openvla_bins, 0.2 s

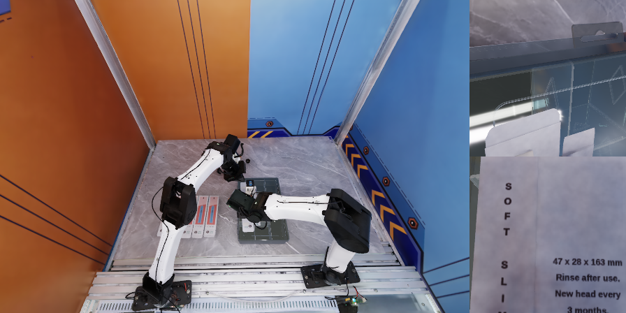R 67 220 840, 0 13 99, 100 -4 0, 73. L 38 106 895, 48 55 68, 87 -36 -33, 0. Camera 847, -3 -67 -74

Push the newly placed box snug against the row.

128 128 128 128 128 128 160 128 130 128 127 128 128 0
